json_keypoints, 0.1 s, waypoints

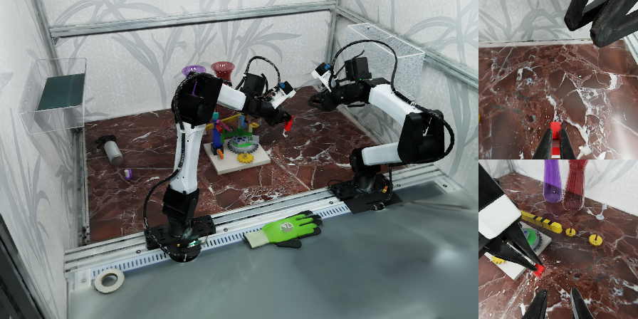R 246 -224 220, 72 52 -47, 59 -81 1, 23. L 274 -150 157, 8 -88 -46, -100 -5 -8, 8. Camera -805 397 861, 76 -26 -60, -32 -95 0
{"right": {"points": [160.1, -286.6, 276.1, 233.4, -207.1, 219.8, 258.6, -241.7, 220.1]}, "left": {"points": [264.1, -43.9, 212.3, 260.2, -150.4, 155.4, 288.1, -148.9, 157.7]}}

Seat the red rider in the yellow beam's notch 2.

{"right": {"points": [160.2, -286.7, 276.3, 232.6, -206.5, 219.8, 258.3, -241.5, 219.8]}, "left": {"points": [311.6, -47.0, 245.4, 308.0, -165.5, 224.5, 327.9, -164.6, 225.5]}}
